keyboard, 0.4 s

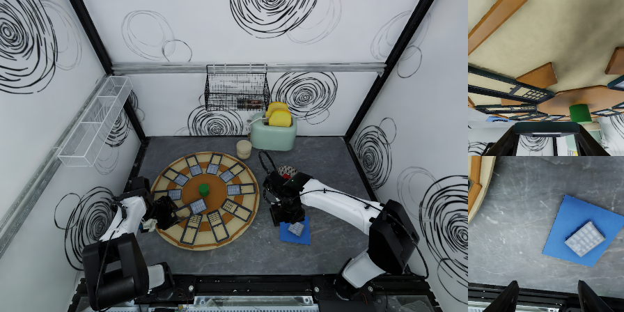R 184 777 328, 2 100 0, 98 -2 18, 62. L -224 792 363, 44 86 26, -45 -5 89, 54. Camera 885, 0 77 64, 100 0 0

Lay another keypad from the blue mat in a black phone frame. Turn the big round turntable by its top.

R> d20 f14 w4 q11 L> a55 f5 w1 i1 q11 x11
